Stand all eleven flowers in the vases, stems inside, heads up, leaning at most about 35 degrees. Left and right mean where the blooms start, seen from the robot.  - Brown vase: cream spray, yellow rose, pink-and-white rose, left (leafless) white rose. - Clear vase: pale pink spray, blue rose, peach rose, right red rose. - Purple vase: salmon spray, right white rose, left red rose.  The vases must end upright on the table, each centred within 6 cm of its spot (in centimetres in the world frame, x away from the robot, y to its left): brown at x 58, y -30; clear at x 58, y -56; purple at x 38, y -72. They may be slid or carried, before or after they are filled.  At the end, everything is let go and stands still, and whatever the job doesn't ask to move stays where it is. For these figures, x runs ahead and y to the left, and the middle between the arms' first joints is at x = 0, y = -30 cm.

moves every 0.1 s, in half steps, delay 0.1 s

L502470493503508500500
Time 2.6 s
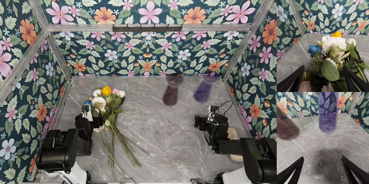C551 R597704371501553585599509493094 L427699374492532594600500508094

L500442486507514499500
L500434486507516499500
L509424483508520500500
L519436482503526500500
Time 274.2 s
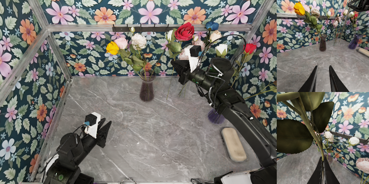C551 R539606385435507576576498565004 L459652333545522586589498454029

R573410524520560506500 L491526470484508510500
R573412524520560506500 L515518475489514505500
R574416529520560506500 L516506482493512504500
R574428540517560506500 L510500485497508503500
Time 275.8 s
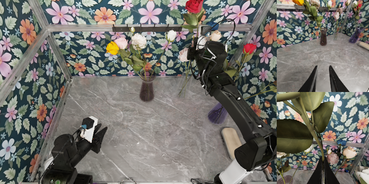C551 R566601410500501600600494501004 L458655330548530582587498450029

R522446506520506506500
R522446506520506506500
R522448506520506506500
R522450506520506506500
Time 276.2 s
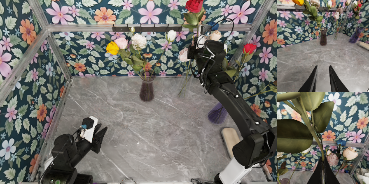C551 R567601412501500600600494499004 L458655330548530582587498450029

R521450505518504505500
R521450502518504505500
R517446498518504505500
R513444493520502506500
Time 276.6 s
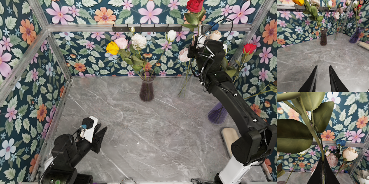C551 R568603414502500600600494498004 L458655330547530583587498451029

R512442492520502506500
R510444490518502505500
R510446490518502505500
R510446490518502505500
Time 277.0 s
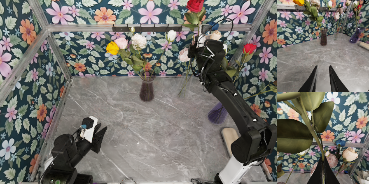C551 R569602415502499600600494498004 L458655330547530583587499451029

R512452492515502505500
R510466493511502503500
R506484497
hold
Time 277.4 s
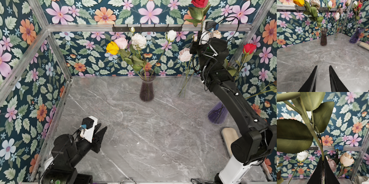C551 R570595413503491600600497496004 L458655330547530583587499451029

R500504500
R500506500
R500506500
R500506500
R500506500
R499506501
R500506500
R499506501
R499506501
R500506500
R500506500
R500506500
R499506501
R500506500
R500506500
R502528496
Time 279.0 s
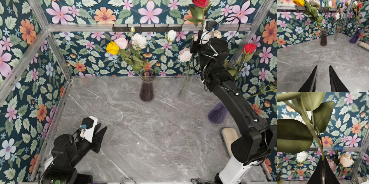C551 R570595413503491600600497496004 L458655330547530583587499451029

R503548492
R503562489
R505544482510500502500
R505522479518500505500
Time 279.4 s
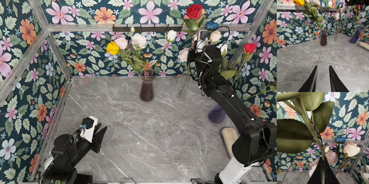C551 R570611415504500600600494496004 L458655330547530583587499451029

R505516482521500505500
R502520487521500505500
R502526493520500503500
R502530496520500503500
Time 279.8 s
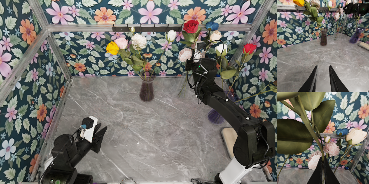C551 R570623414504498600600493496004 L458655330547530583587499451029

R503538500520500503500
R500548506517500503500
R498556510516500502500
R498558510516498502500
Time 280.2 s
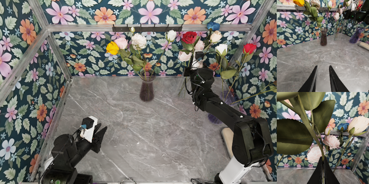C551 R570634414504494600600494495004 L458655330547530583587499451029

R498554507516498502500
R498528504516498502500
R497520503516498502500
R499516501516498502500
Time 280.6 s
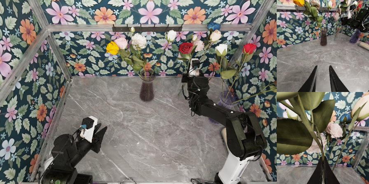C551 R571644415505492600600493495004 L458655330547530583587499451029

R499522501513498502500
R497518503510498502500
R498514504508498500500
R497510503510498502500
